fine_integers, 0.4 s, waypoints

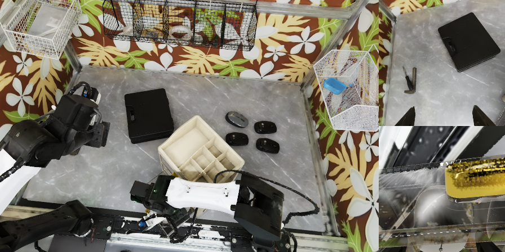R 75 -2 50, 6 -9 -99, 79 62 -1, 73. L 235 240 304, 67 6 -74, -8 -99 -15, 66. Camera -91 -46 887, 52 2 -86, 9 -100 3
7475,-160,4951,13372,27402,-797,7252,23510,24026,30363,-28220,1905,-10743,6551

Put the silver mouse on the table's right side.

7683,-264,3990,13433,27196,-839,7342,23499,23984,30343,-28193,1899,-10706,6636
